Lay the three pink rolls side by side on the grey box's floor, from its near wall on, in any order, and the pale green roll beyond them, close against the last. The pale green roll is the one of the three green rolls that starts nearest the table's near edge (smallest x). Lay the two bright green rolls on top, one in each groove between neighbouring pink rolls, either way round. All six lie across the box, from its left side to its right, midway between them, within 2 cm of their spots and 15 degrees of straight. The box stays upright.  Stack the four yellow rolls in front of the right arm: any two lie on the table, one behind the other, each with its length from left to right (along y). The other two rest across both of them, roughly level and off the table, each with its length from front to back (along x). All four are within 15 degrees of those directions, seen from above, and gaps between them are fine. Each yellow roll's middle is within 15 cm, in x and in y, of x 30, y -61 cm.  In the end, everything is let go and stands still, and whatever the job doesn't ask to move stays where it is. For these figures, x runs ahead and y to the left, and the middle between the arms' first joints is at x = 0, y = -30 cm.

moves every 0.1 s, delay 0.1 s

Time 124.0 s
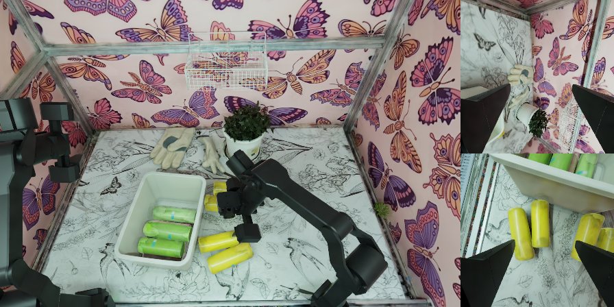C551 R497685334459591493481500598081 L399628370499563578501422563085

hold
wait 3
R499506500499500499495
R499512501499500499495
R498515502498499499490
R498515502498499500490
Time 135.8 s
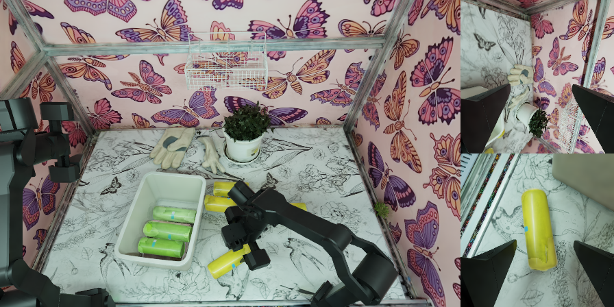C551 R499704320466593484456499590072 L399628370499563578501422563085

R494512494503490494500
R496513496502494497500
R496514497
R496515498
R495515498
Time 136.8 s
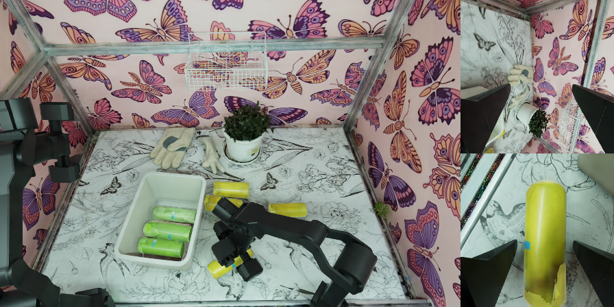C551 R496716317472595484447499585075 L399628370499563578501422563085

R499503500500500500495
R500502500500499500495
R501501500500500499490
R501500500500500499490
R500500500500500500495
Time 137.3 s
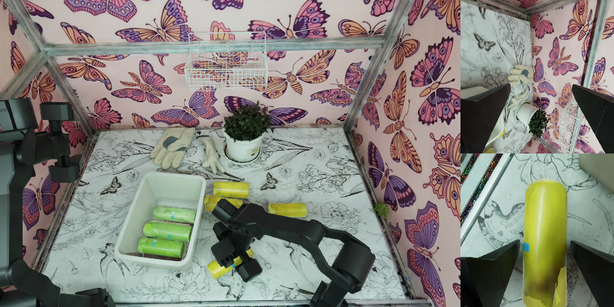C551 R495717317473595484447499585060 L399628370499563578501422563085

R499499500500500501490
R501495500499500500490
R502489501500500500490
R503485502500500500490
R505486502500500500490
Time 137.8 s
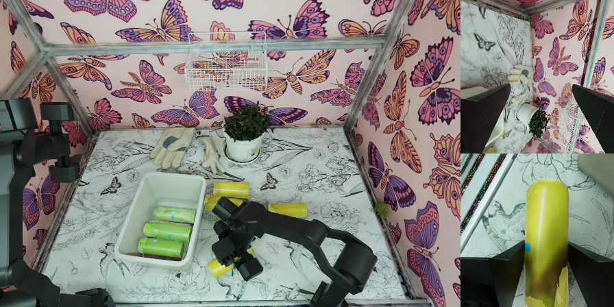C551 R496714317473595483447500585046 L399628370499563578501422563085

R508488505500500500490
R509490506501500500490
R508493504501500500495
R505496502500500501495
R504498502500500500495
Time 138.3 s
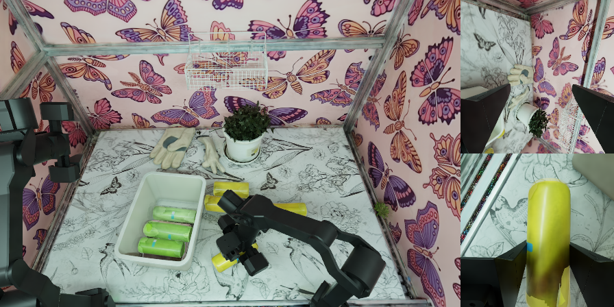C551 R499710319473595484447499585043 L399628370499563578501422563085

R504498502500500500505
R504498502
R502498501
hold
hold
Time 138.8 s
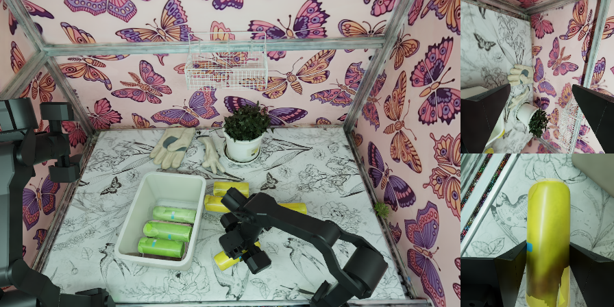C551 R501709320473595484448500585043 L399628370499563578501422563085

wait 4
R503500503
R511498512500504500500
R523495522500509500500
R534493530500513500500
R544491534501516500500
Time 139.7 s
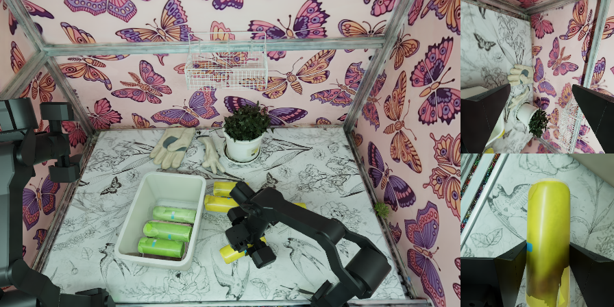C551 R507708325471595486454500589043 L399628370499563578501422563085

R551490533501518499500
R555491528500518499500
R556491523500518500500
R553491516500517500500
R546492510500515500500
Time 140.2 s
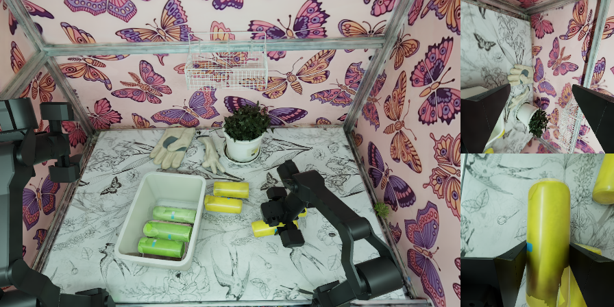C551 R532703340469595495483500599043 L399628370499563578501422563085

R535494505500511500500
R522497502500507500500
R509498501
hold
hold
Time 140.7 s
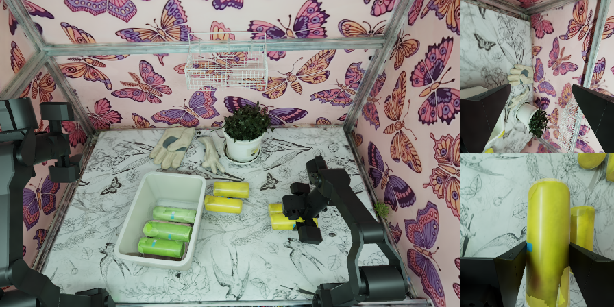C551 R545701342468595500497499600043 L399628370499563578501422563085

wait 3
R500506500
R500512500
R500516500
R500516500
R500516500
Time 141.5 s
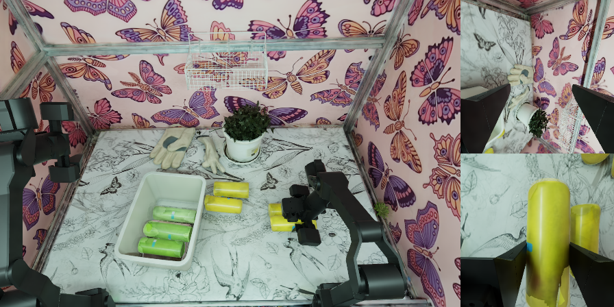C551 R545705342468595500497499600043 L399628370499563578501422563085

R500515500
R500515500
R500515500
R500516500
R500516500
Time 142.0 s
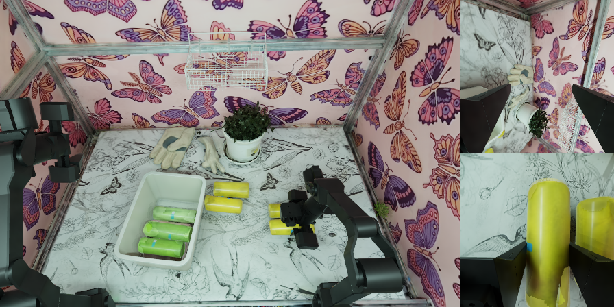C551 R545713342468595500497499600043 L399628370499563578501422563085

R500510499
R500506499
R500504500
R500503499500500500514
R500501499499500500514
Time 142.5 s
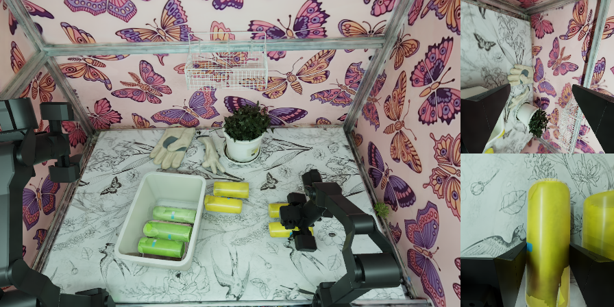C551 R545717342468595500497499600045 L399628370499563578501422563085

R500500500500500500509
hold
R499494500
R498488500
R499484502
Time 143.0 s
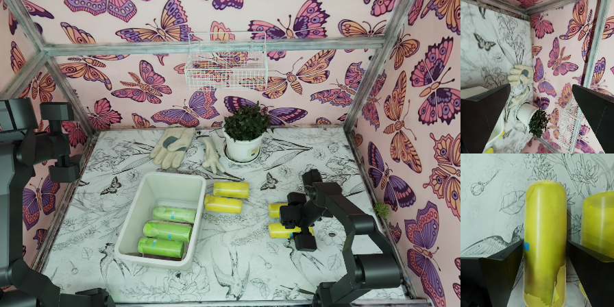C551 R545715342468595500497499600056 L399628370499563578501422563085

R499486501
R497486503
R496487503
R496486503
R495486505500500500524
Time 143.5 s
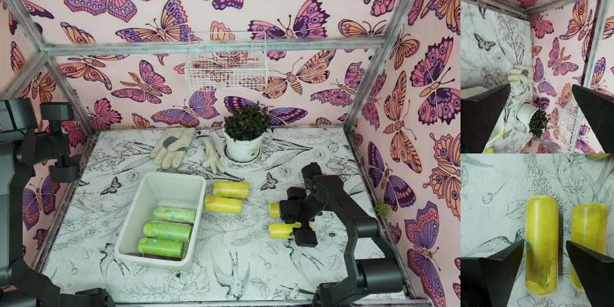C551 R543708343468595500497499600056 L399628370499563578501422563085

R494487506500500500524
R493487506500500500512
R494490505
R495492505
R497496503
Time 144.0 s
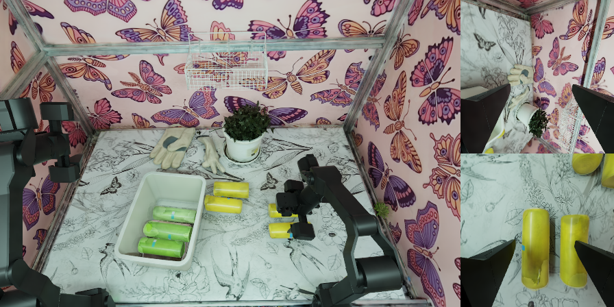C551 R540702346468595500497499600080 L399628370499563578501422563085

hold
hold
hold
R496499505
R486497520502501501500
R471493539504502502500
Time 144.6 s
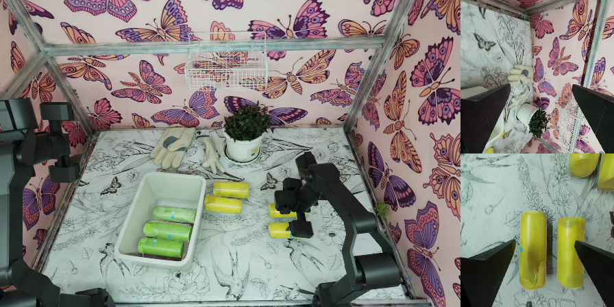C551 R539702348468595500497499600080 L399628370499563578501422563085

R456492554506503503500
R444493558505503505500
R436496554505503506500
R436498544504502506500
R445501532503502505500
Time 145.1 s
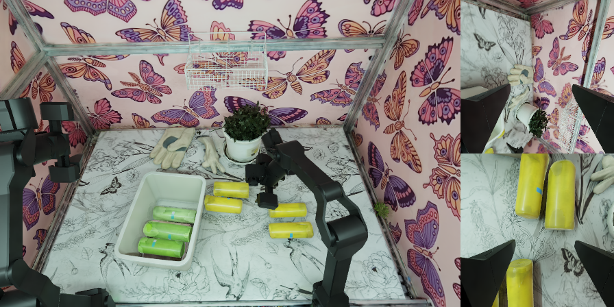C551 R514700372462592509502491600080 L399628370499563578501422563085

R464500519502501504500
R484501508
R497500502
hold
hold
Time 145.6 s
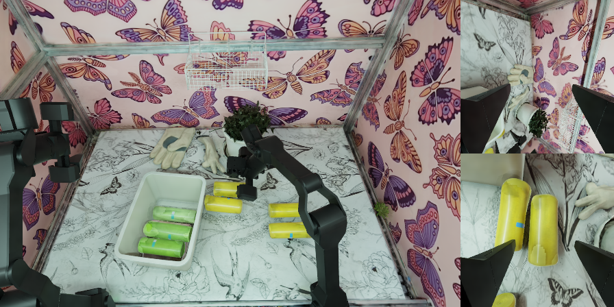C551 R501701379459590511504489599080 L399628370499563578501422563085

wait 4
R498506501500500500495
R495511501500500500495
R494515502500500499490
R494514502500501500495
R495514503500501500495
R495514502500500500505
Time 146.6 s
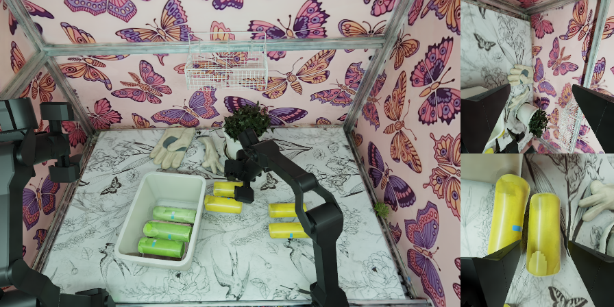C551 R499706380459590512504489599065 L399628370499563578501422563085

R494514502
R494514502
R494513502
R494513502
R494514502
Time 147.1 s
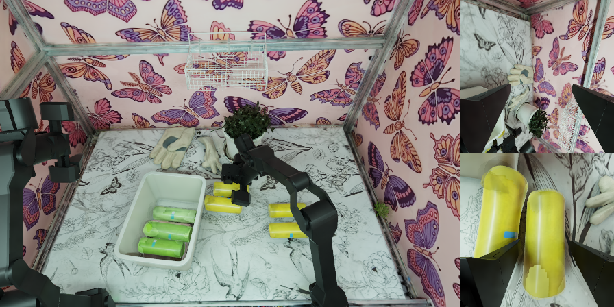C551 R496713381459590512504489599066 L399628370499563578501422563085

R497509502
R498506501
R499504500500501500495
R499503499500501500495
R500500499500500500490
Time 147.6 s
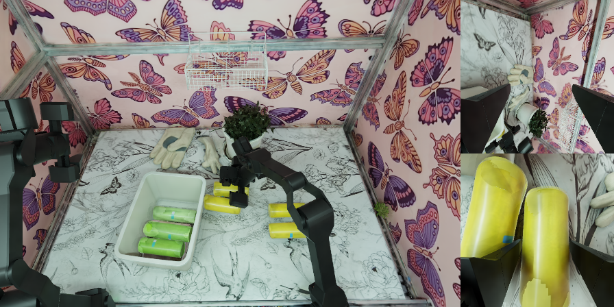C551 R495716381459590512505489599061 L399628370499563578501422563085

R500499500500500500490
R501493500500501500495
R501488499500503500490
R500484499500503500490
R502484499500506500490
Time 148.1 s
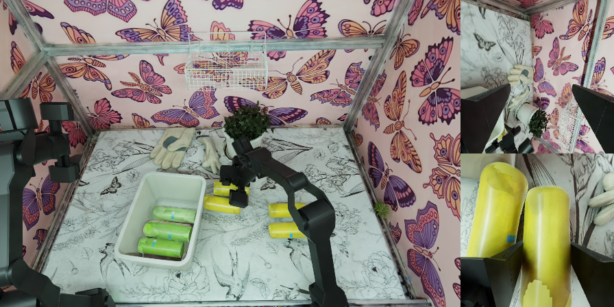C551 R495714381459590513507489599050 L399628370499563578501422563085

R504484498500508500490
R504486497500509500495
R505486498500511501490
R506487497500513501495
R508487497499516501495
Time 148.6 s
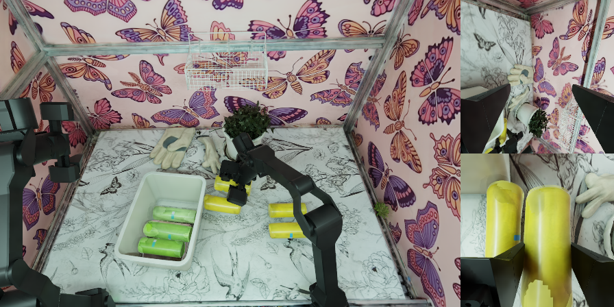C551 R497707380462590519522489597046 L399628370499563578501422563085

R508487498499518501495
R506489498499516501505
R506492498500514500500
R503496499500507500500
R501498499
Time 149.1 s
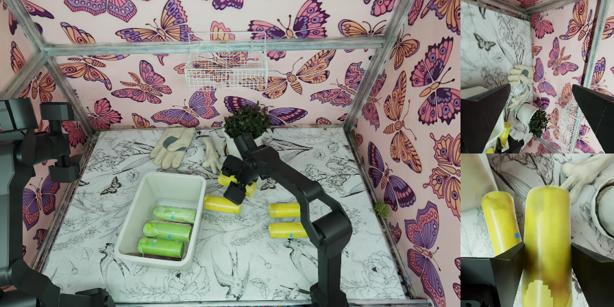C551 R501702379468591527546490588046 L399628370499563578501422563085

hold
hold
hold
R507497499500503500500
R525492495499513500500
R548487487498525500500
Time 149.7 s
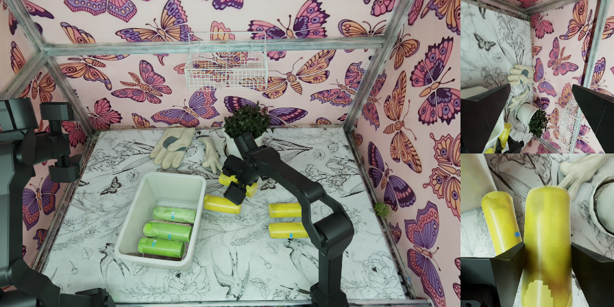C551 R503701379468590528550490586046 L399628370499563578501422563085

R567484478497535500500
R576484469497540500500
R578489461498543501500
R573495456500543501500
R562499457501539501500
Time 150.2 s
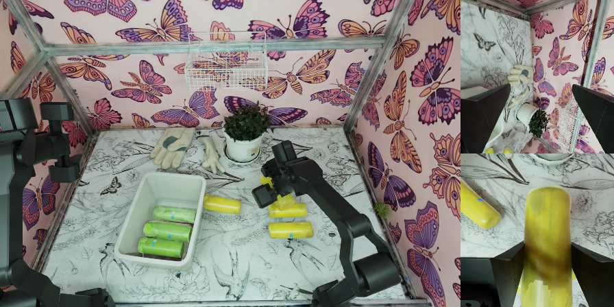C551 R537693365491592539591492540046 L399628370499563578501422563085

R546502465501531501500
R528503477501519501500
R511501490500508500500
R503500498
hold
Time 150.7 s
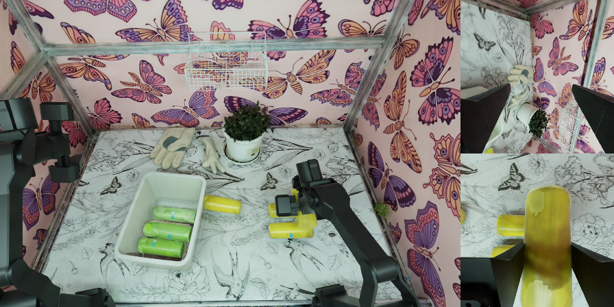C551 R553693353506591541600492503046 L399628370499563578501422563085

hold
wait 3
R499506501
R500512501
R500516500
R500515500
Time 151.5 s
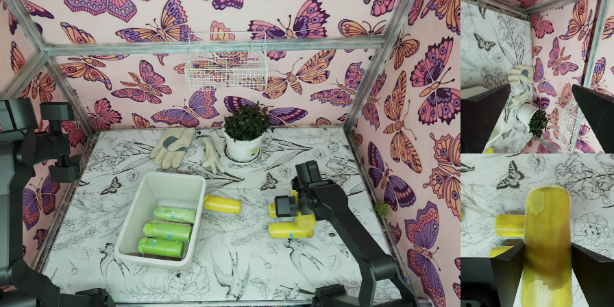C551 R554696353506591541600492503046 L399628370499563578501422563085

R500515500
R500516500
R500510500
R500506500
R500504500
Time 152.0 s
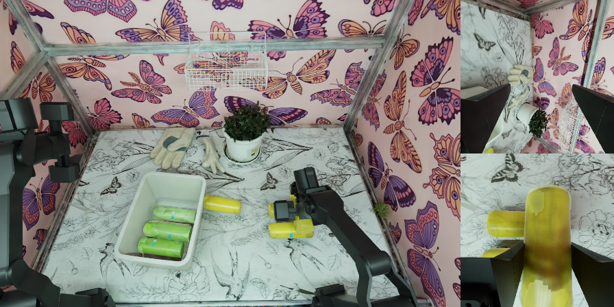C551 R554702354506591541600492503046 L399628370499563578501422563085

R500503499500500500515
R501501500500500500515
R501500500500500500510
hold
R499494500500499500500
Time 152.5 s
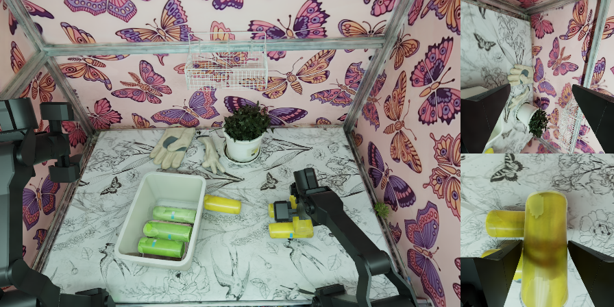C551 R554703354506591541600492503061 L399628370499563578501422563085

R498487500500497500500
R498486500500497500500
R497487500500494501500
R496487500500492501500
R495486501500491501500
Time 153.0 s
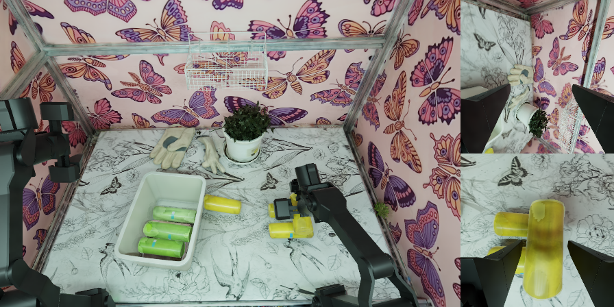C551 R553697354503591542599493509061 L399628370499563578501422563085

R494486501501489501500
R493487501501487501500
R492487502501484501519
R491487502500482501519
R492489502500484501509
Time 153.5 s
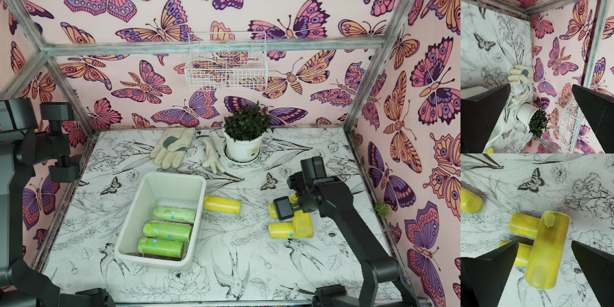C551 R549690355490590542594495534083 L399628370499563578501422563085

R493493501500486501500
R496497500500493501500
R499499500
hold
hold
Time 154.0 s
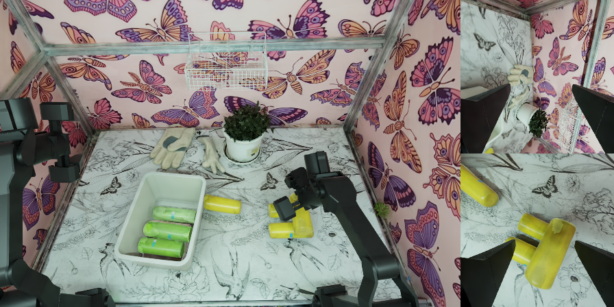C551 R547688355484590540589496545080 L399628370499563578501422563085

hold
R495501502500497500500
R481503510500488500500
R462505519499476501500
R444509524500465502500
R432513525501460503500
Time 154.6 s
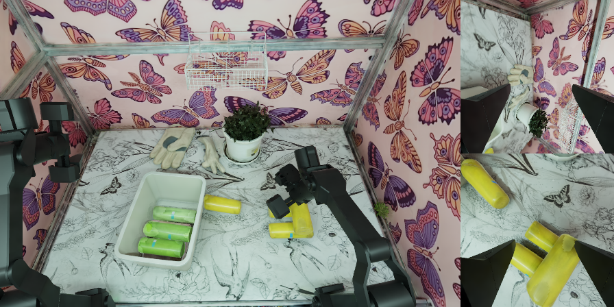C551 R537690360475590535578497563080 L399628370499563578501422563085

R425519521501458503500
R423523514502459504500
R430524507502463505500
R444522501502470504500
R465514500501482503500
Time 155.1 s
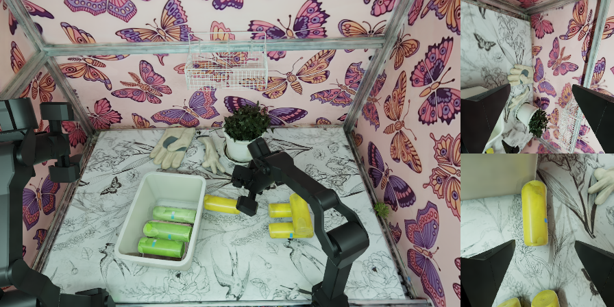C551 R499702366451587508516499599080 L399628370499563578501422563085

R485506499501493502500
R497500501
hold
hold
hold
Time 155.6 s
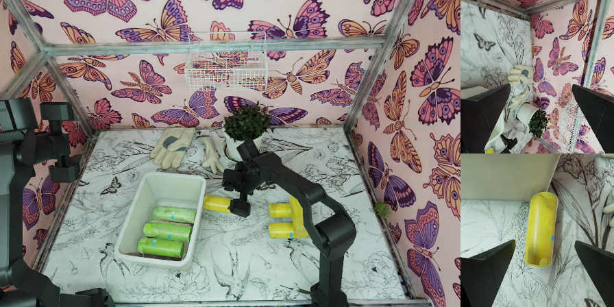C551 R495703366449586506510499599080 L399628370499563578501422563085

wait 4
R496504498500503500495
R492508497500505500495
R491512497499506500500
R492513499499505500500
R493513500500505500500
R493514500
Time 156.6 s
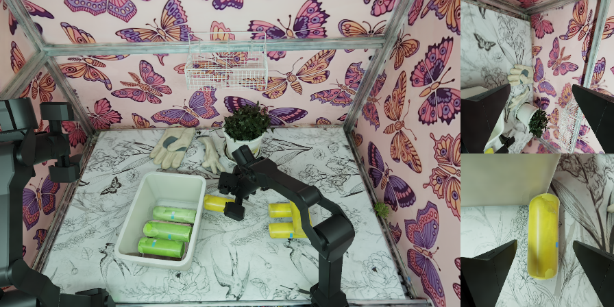C551 R491708365450586510518499598075 L399628370499563578501422563085

R492514501
R493515502
R493514501
R493514501
R495510500
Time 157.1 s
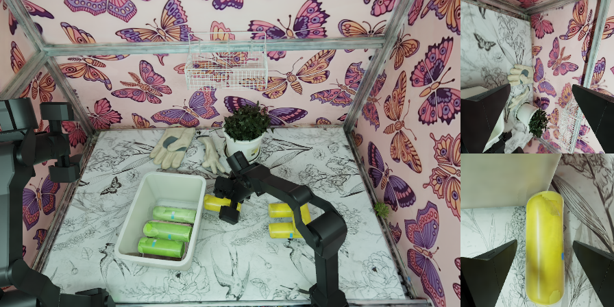C551 R488714366450586511519499598075 L399628370499563578501422563085

R497507501
R499504501
R499503500499500500495
R499502500499500500495
R499501500500500500490
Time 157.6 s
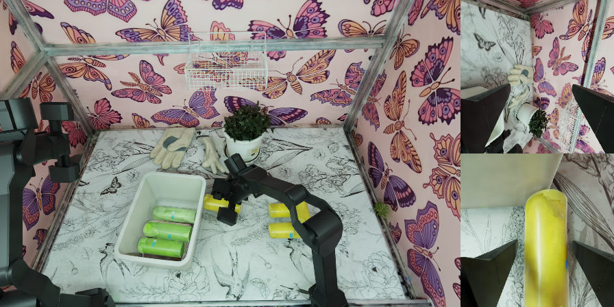C551 R487716366450586511519499598069 L399628370499563578501422563085

R500501500500500500490
R501500500500500500495
R501500499499500500490
R502495499500501500490
R501489500500501500490
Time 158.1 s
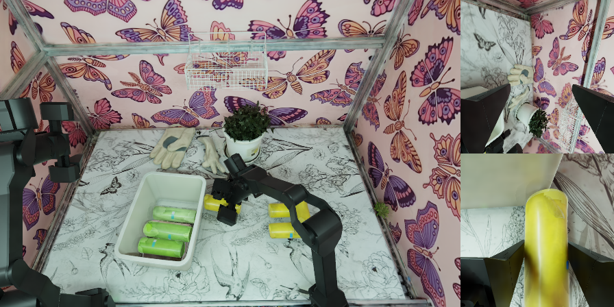C551 R487716366450586510519499598049 L399628370499563578501422563085

R504486500500503500490
R506486500500505500495
R509487499500509500490
R511489499500511500495
R512490499500511500495
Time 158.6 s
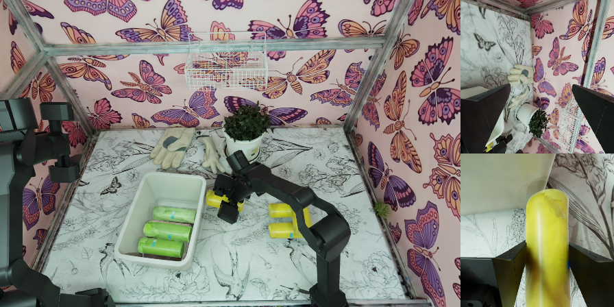C551 R489710365452586515528499596044 L399628370499563578501422563085

R512491499500513500490
R513492499499515500495
R510494500500512501495
R506497499500508501495
R504498500500506500505
